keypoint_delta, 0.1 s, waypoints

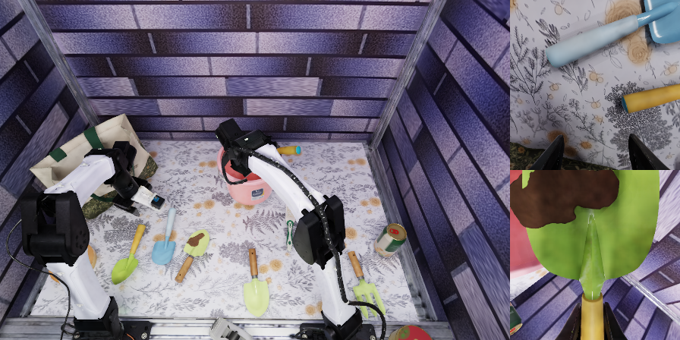R 65 622 589, 55 52 65, -10 -74 67, 19. L -376 797 506, 9 100 4, -38 7 -92, 60. Camera 881, 0 77 64, 100 0 0

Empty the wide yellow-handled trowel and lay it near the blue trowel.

R475493498512431538505460509 L500500500498501497502500505
